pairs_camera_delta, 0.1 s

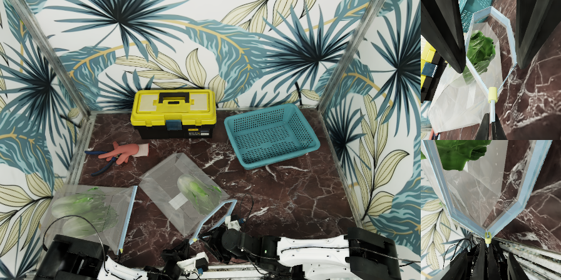R -18 336 858, -76 9 64, 43 81 39, 43. L -81 352 885, 36 -52 78, 37 84 39, 4. Camera 996, 1 -56 -83

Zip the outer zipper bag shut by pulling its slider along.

R: grip=+1 | L: position x=+0 y=-5 z=-5 rotation rx=+1.5 ry=+0.9 rz=-2.3 grip=-4
